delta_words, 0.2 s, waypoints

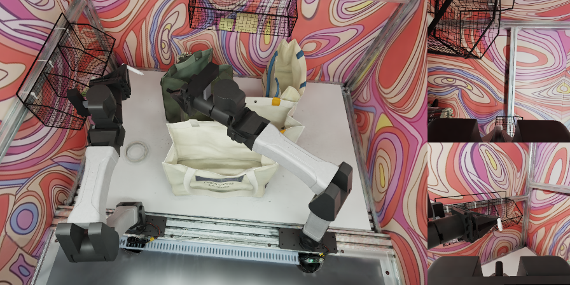R -104 577 467, -83 2 56, 56 0 83, 9. L -260 572 564, -21 2 98, 0 -100 2, 8. Camera 961, 1 88 48, 100 -1 0

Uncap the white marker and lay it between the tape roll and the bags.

R left 1 down 2 away 1 tipaway 0 close 9 L down 3 tipnear 1 close 8
